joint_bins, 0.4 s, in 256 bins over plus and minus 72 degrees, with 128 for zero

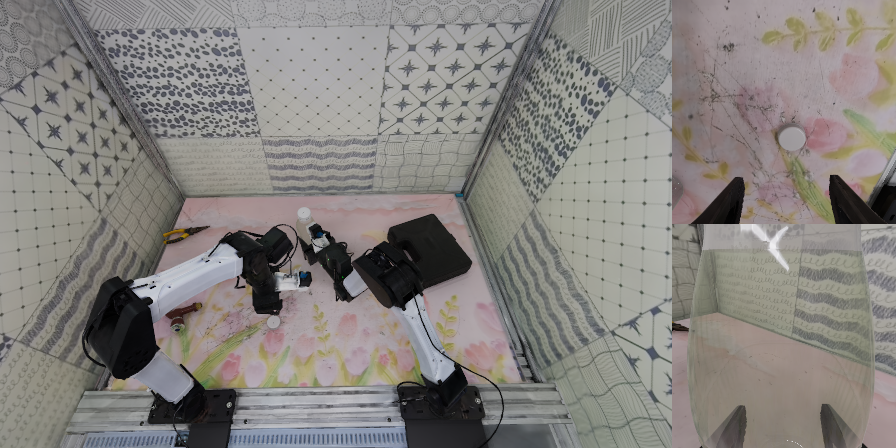R joints 36 136 64 71 2 -4, 475 38 91, 83 56 -3, 56 -83 6, 51. L joints -39 93 71 -64 3 42, 231 116 117, -1 -9 -100, -98 -17 3, 59. Camera -129 -58 879, 63 0 -77, -1 -100 -1

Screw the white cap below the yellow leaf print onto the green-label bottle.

126 132 134 125 128 131 135 127 127 119 134 127 113 178
